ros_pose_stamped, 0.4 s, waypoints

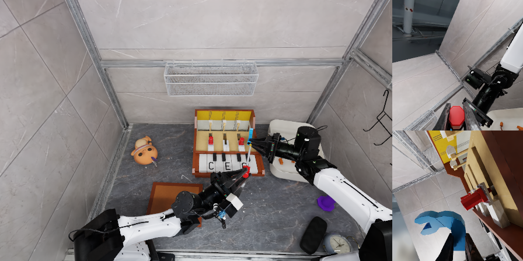R 378 -75 298, 39 90 -17, -41 1 -91, 15. L 187 -15 386, 38 -76 53, -43 -65 -63, 16. Camera -102 92 877, 67 7 -73, 8 -100 -2
right_pose: {position: {x: 0.3779, y: -0.0746, z: 0.2981}, orientation: {x: -0.704, y: 0.296, z: -0.007, w: 0.646}}
right_gripper: {position: 0.0152}
left_pose: {position: {x: 0.1865, y: -0.0149, z: 0.3857}, orientation: {x: 0.275, y: -0.399, z: 0.867, w: 0.119}}
left_gripper: {position: 0.0163}

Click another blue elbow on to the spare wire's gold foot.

right_pose: {position: {x: 0.3735, y: -0.0752, z: 0.3128}, orientation: {x: -0.698, y: 0.288, z: -0.023, w: 0.655}}
right_gripper: {position: 0.0000}
left_pose: {position: {x: 0.1869, y: -0.0147, z: 0.3855}, orientation: {x: 0.276, y: -0.398, z: 0.867, w: 0.118}}
left_gripper: {position: 0.0000}
